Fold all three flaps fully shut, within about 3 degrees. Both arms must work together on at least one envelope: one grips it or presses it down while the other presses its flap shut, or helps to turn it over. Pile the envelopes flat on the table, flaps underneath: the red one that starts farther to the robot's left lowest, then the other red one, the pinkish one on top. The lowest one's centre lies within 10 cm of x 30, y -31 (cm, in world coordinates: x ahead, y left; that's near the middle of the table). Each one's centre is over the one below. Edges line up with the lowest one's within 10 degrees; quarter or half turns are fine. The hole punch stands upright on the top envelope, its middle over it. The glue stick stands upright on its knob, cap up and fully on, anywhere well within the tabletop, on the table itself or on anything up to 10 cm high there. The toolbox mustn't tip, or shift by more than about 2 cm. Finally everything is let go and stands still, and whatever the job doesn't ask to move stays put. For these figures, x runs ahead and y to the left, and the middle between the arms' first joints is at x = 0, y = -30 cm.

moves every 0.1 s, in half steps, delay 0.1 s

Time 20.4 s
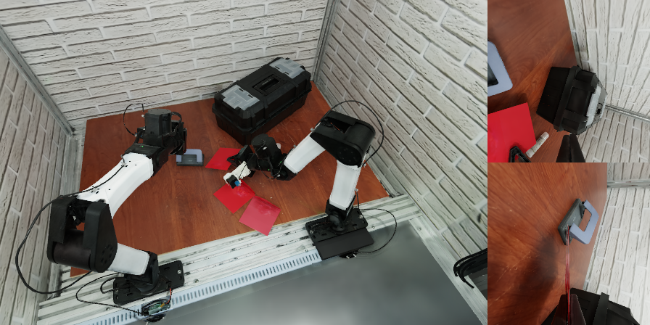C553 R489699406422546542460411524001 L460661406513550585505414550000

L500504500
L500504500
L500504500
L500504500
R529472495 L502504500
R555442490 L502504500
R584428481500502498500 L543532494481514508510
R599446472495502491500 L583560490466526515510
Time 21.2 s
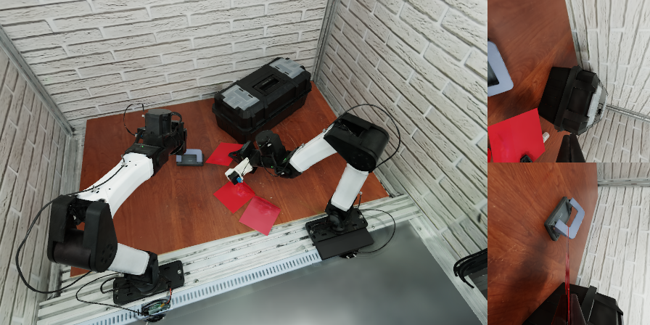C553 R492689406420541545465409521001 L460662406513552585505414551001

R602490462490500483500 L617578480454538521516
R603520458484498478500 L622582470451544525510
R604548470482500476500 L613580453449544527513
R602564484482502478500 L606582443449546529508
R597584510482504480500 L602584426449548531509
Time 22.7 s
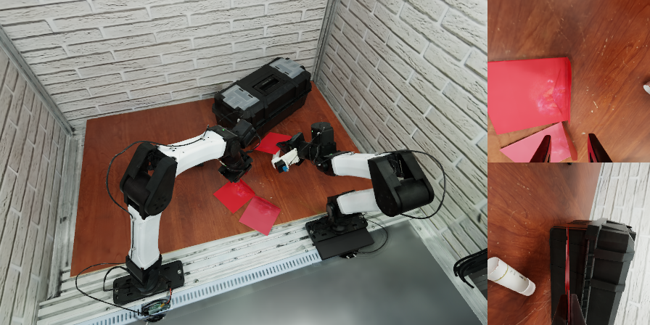C553 R535689415431544557467410529002 L506697383518597519567474570031

R499516492 L494496499
R500510496
hold
hold
hold
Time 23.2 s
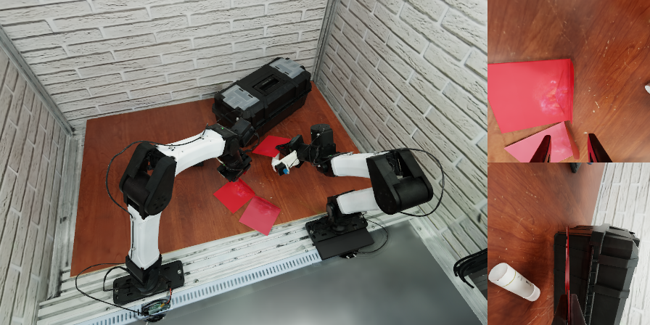C553 R534691414429545555466411530002 L505697382517597517567476570031

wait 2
L507522507
L511548513
L514566518
L513582513
L507580507
L506568505
L506556505
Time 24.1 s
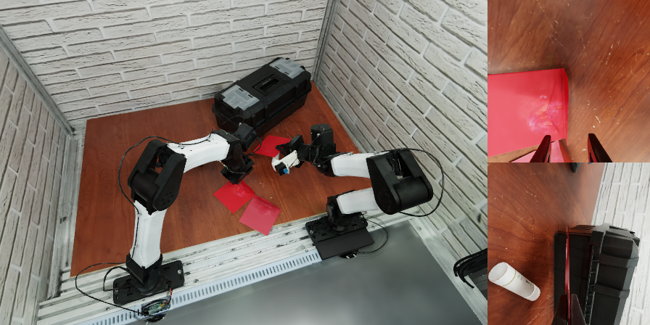C553 R534691414429545555466411530002 L508705385518597518567475570031

L506552505
L502544500
L498538496
L497530492498500504494
L495528489496500504494
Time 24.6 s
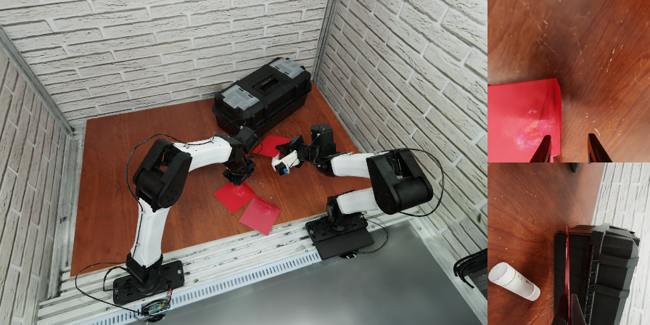C553 R534691414429545555466411530002 L509709387519596520567473569030

L493528489496500504488
L493528489496500504488
L495526489496500504488
L497516494498500504491
L500506498500500502493
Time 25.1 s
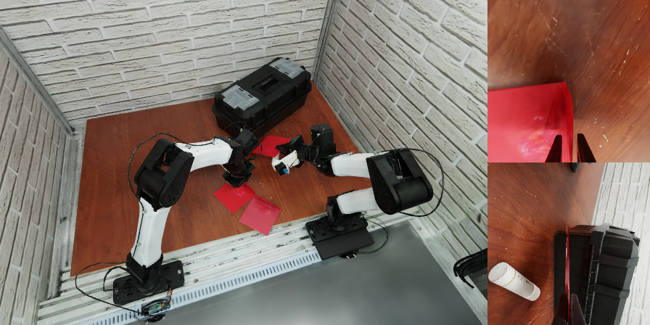C553 R534691414429545555466411530002 L508712386517597518567475570010

L502498500502500500495
hold
hold
hold
hold
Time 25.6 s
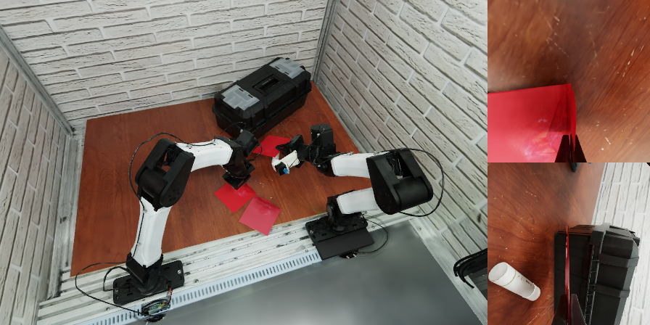C553 R534691414430545555466411530002 L508713386517597518567475570001

L496464498504498498500
L492430497506496497500
L486392499513492491500
L481358504520488486500
L466344519528482481500
L451350531530476481500
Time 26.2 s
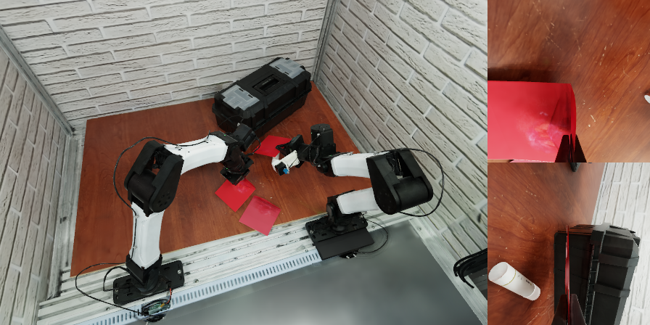C553 R534691414430545555466411530002 L508700386521595524565468569001

L423368546530468479500
L407376559532462479500
R467478472498494498500 L393386561539458476500
R431458447498486498500 L391386567547456473500
R407442430500482498500 L381394562553456471500
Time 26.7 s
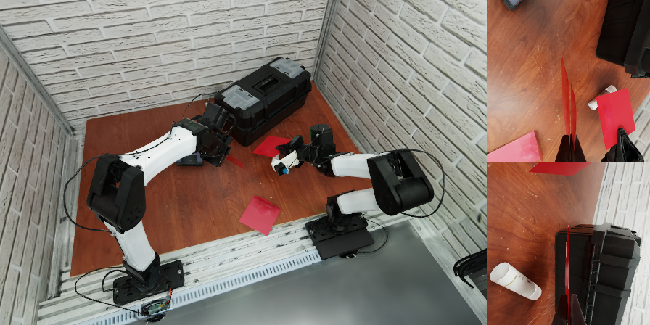C553 R532691412429546553465411530002 L491678395524585546544448573001

R408436438500486500500 L375398564559454472500
R419460464496494498500 L364408554565452473500
R424478480496498498500 L358414550571450473500
R423504508 L407422541559466478500
R415514523502502500500 L458424538546482485500
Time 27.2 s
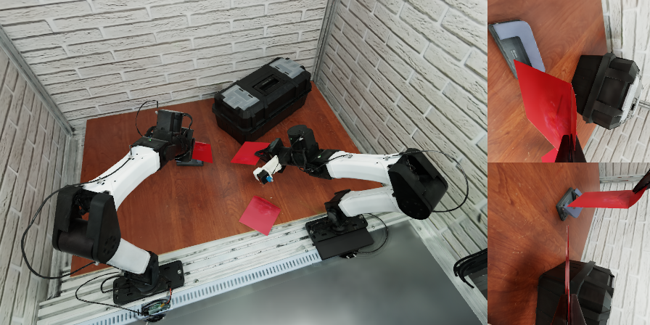C553 R512685399423548542459412526002 L463670402514566574513425565001

R408518539507502507500 L499426534535496490500
R399512546513502513500 L508440523525500493500
R395516541514500518500 L505452513519500494500
R392520537516500520500 L505458509517500496500
R419496528516500522500 L503462506514500497500
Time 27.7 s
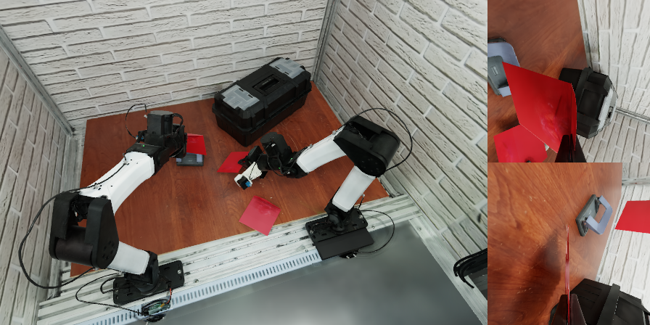C553 R498701403427556539453417530002 L459665405512556582506417555001

R447468523516500522500 L504472504510500497500
R468446519516500522500 L504486502
R474450513512500517500
R479460510509500511500
R481468508507500509500
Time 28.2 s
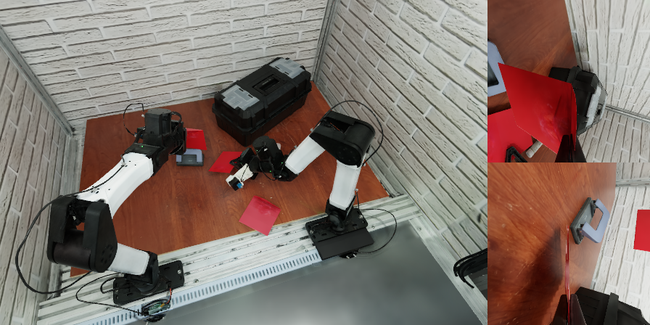C553 R491703405424550541457414527002 L459661406513551585505414551001

R483472506505500509500
R490480501503498506500
R494490497
R498494498
R498494498
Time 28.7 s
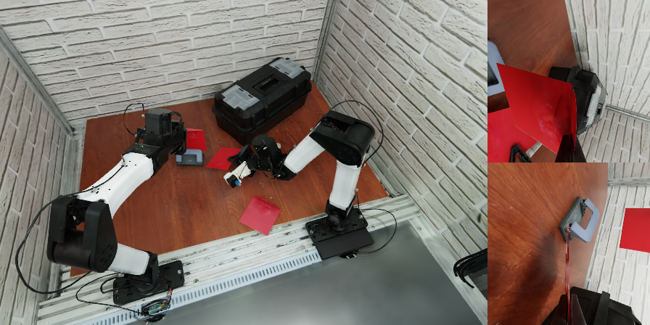C553 R490700406422547543460412525002 L460661406513551585505414551001

R498494498
hold
hold
R500504496
R500504496
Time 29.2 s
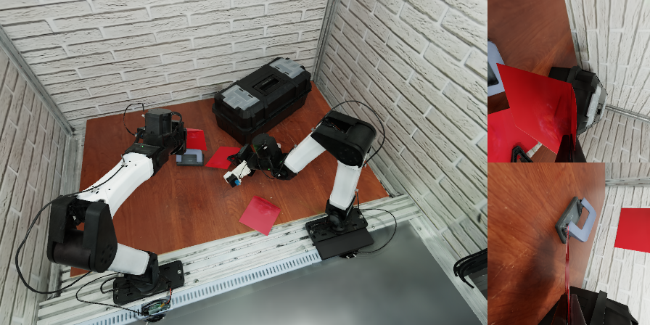C553 R489699407422545543461411524002 L460661406513551585505414551001

R500504496
R500504498
R500504498
R500504498
R500504498
hold
R502504500
R502504500
R502504500
hold
R502520500
R502538500
R502554500
R504564500
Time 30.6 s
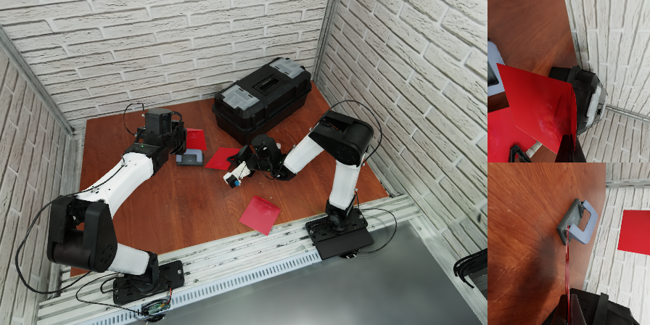C553 R489701406422546542461411524002 L460661406513551585505414551001

R504544498
R504518500
R504502500504502502510
R508506497500502498510
R517516492495502487511
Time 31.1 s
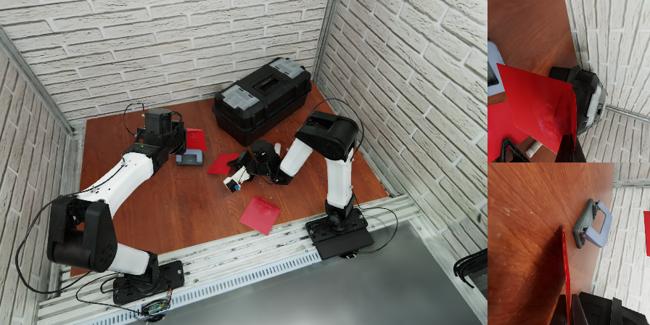C553 R489707406422547542460412525007 L460661406513551585505414551001

R523522488490502479505
R534524483489502475500
R540524482487502472500
R546514483490502477500
R550504479494502479500
